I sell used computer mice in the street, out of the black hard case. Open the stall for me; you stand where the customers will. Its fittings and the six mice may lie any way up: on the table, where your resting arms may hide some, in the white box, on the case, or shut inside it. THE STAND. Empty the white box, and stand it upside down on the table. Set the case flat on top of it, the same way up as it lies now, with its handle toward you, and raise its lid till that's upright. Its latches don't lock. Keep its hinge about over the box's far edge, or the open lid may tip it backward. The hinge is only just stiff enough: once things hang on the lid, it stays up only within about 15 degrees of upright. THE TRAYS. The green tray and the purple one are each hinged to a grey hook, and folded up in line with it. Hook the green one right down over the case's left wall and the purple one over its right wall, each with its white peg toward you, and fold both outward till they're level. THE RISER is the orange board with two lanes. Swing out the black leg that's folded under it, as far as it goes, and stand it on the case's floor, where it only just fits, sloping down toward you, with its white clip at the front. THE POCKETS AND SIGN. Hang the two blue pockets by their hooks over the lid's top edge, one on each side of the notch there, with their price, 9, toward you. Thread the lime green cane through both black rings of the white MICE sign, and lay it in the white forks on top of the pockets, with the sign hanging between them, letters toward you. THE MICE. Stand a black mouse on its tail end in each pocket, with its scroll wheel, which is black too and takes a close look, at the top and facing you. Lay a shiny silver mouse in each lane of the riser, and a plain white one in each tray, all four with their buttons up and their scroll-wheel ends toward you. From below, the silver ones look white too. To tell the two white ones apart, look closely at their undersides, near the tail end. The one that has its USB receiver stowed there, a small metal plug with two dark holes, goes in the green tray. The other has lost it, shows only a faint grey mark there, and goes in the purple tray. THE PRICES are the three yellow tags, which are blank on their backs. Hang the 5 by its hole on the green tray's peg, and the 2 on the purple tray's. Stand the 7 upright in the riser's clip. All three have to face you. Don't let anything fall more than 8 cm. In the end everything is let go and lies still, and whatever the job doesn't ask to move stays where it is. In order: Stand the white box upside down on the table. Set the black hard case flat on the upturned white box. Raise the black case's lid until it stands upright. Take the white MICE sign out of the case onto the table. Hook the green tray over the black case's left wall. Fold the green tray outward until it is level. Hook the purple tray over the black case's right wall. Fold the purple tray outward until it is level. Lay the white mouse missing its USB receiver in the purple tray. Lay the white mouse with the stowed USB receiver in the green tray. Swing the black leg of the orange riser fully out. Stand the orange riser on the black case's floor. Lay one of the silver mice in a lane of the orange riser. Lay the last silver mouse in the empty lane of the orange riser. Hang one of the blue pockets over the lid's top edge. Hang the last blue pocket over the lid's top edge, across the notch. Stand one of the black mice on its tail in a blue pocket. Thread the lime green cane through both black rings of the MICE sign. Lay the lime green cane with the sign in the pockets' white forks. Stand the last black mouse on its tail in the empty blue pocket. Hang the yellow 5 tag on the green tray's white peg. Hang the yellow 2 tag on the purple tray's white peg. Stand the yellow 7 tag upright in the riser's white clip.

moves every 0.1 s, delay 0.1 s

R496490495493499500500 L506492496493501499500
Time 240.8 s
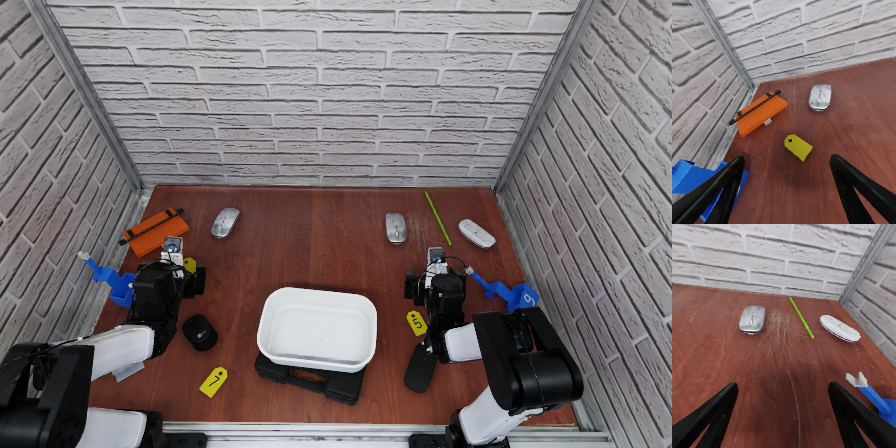C551 R565703377510537592599488494092 L407693376479538590596527512093

R493479490486497501500 L511484491486503497500
R490467487480497501500 L516475488480504496500
R487465485476496502500 L518473484477504495500
R486482477469495502500 L520488477470504495500
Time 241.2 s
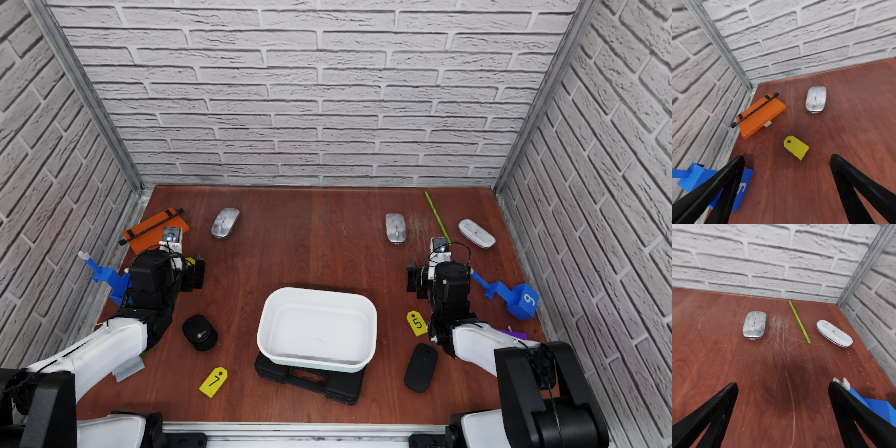C551 R564691377509541591599488496092 L410684376481544588596526508093

R488497469463495501500 L519500471466504495500
R488499464462495501500 L518501468465504495500
R487491463464495501500 L517498467465503494500
R487485463466495501500 L518497467465503495500
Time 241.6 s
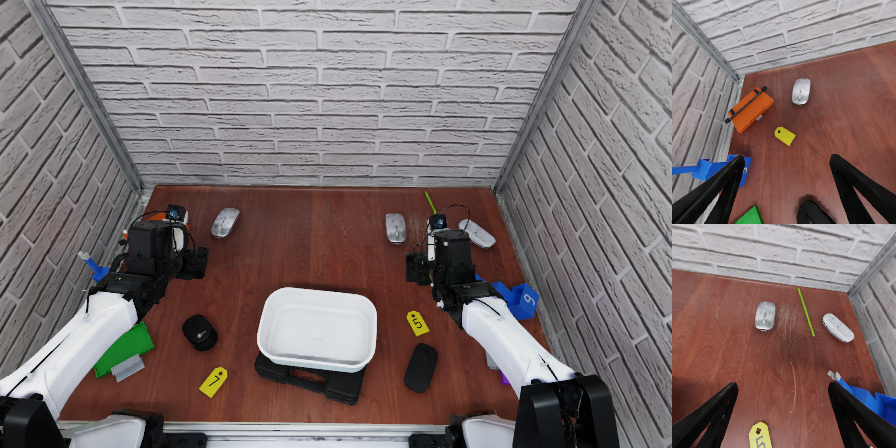C551 R560682374504563577599489504092 L416675373488563576597522496093

R488485463466495501500 L518497465465503495500
R488487462466496501500 L518495463466503495500
R489487460465496501500 L517493462466503495500
R489484459466496501500 L517490462467503495500
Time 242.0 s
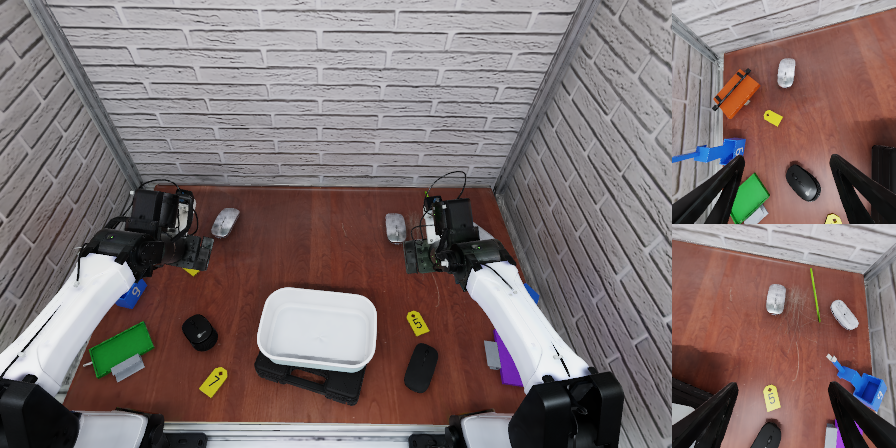C551 R557672369500580559599491511092 L422669369495582558598516487093

R489481459466495501500 L517489461467503495500
R489479458466495502500 L517488460466503495500
R489478456466495501500 L517486458466503496500
R493488460473496501500 L511493463473502497500
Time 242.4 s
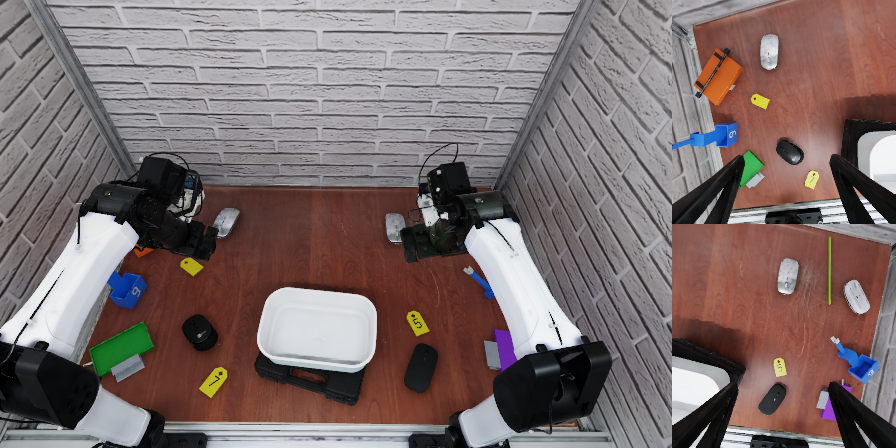C551 R553663365497593538599496516092 L428662365501593536598507480093

R496498464480497500500 L505501466480501498500
R499504469485499500500 L500505470486499500500
R500503478490499500500 L499504478490499500500
R499501486494499500500 L500502485493499500500
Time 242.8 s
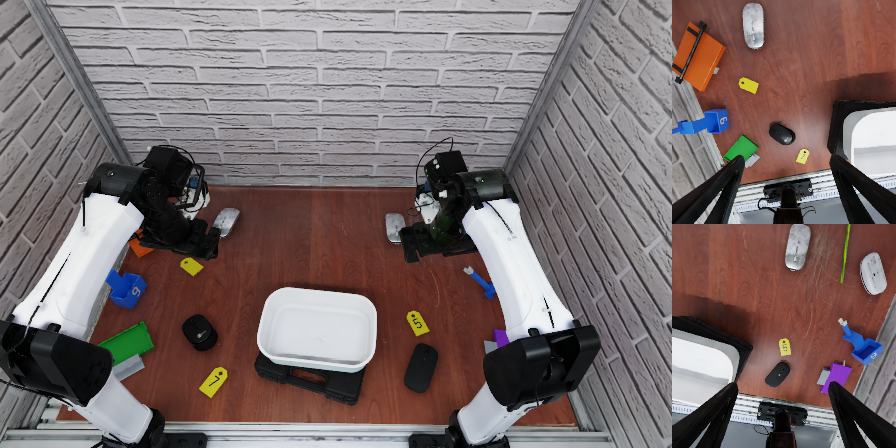C551 R552660359496597523598500518092 L430660360504597523597502477093

R498500490495499500500 L500501488494499500500
R498499492496499500500 L500501491496499500500
R499499495 L500500494
R500500498 L501500498
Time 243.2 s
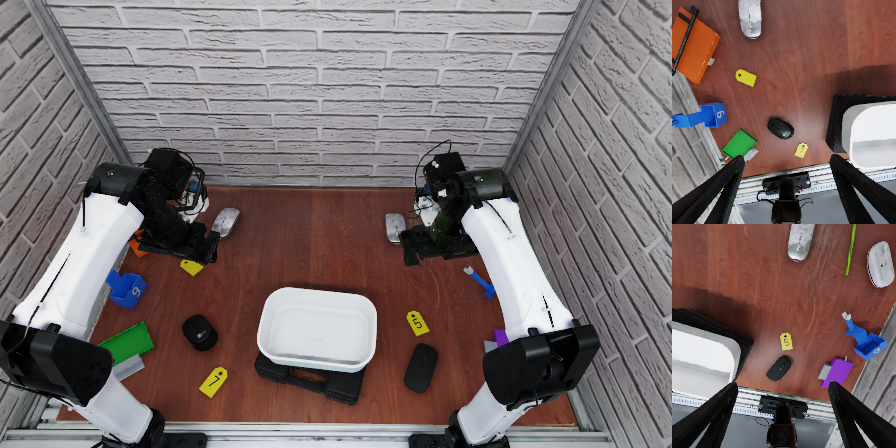C551 R552660356496598519598500519092 L430661357504598518598501478093

R500500499
hold
hold
hold
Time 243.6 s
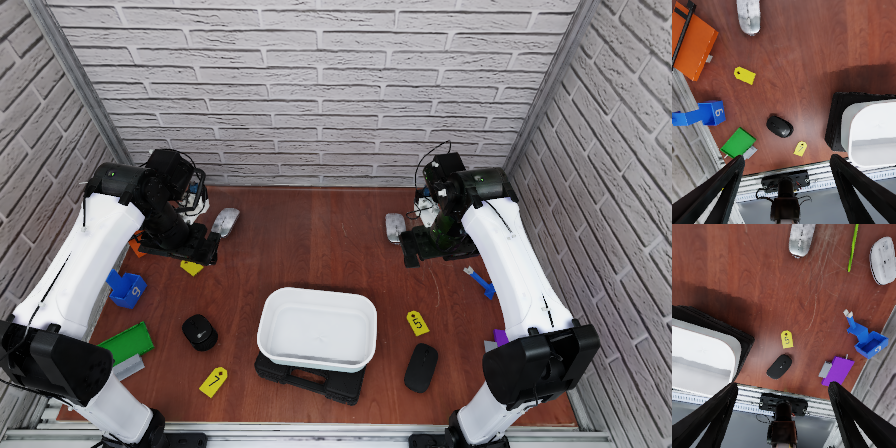C551 R552660355496598518598501519092 L430661356504598517598500478093

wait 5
R502500499505498502500 L511506494502499499460
R504501496509496504500 L522513486503498497460
R506501493513495505500 L530519478504497496460
R505496494512496504500 L521511484505496497481
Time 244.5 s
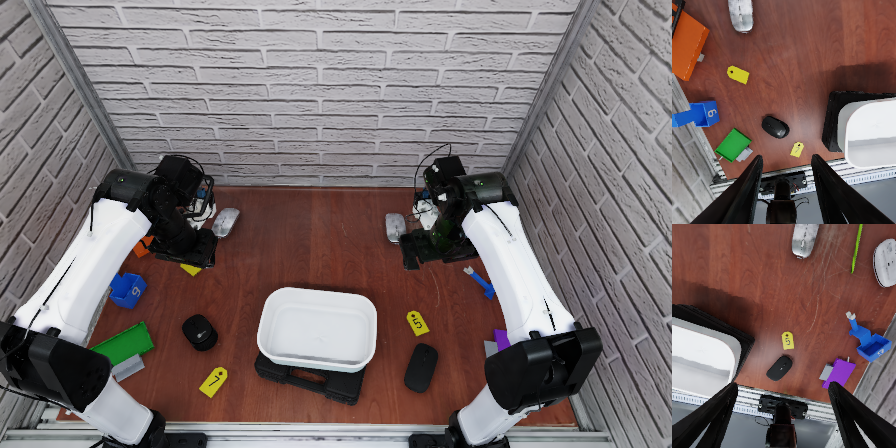C551 R551662354494598519598502522092 L435664353505598517597499477049

R505492498515495505500 L520509488507494496490
R504495500515494506500 L523512489507493495500
R506500496515493506500 L528519482506493496500
R504497498513494505500 L521512488506495497500
